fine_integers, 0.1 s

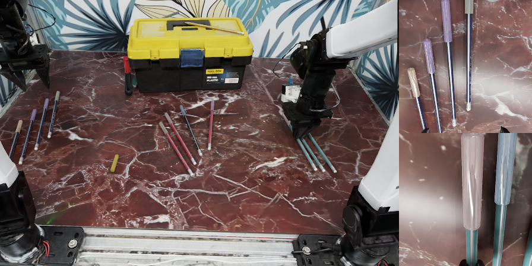R 301 -267 28, -1 -1 -100, 21 -98 1, 6. L 357 403 117, -1 -1 -100, 25 -97 0, 49. Camera -214 -4 534, 71 -1 -70, 2 -100 3
30067,-26659,2802,31156,3304,-205,581,35701,40316,11697,31121,3884,-195,4930

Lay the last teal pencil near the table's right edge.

30693,-26361,1566,31200,3732,-74,0,35686,40311,11681,31119,3884,-204,4988
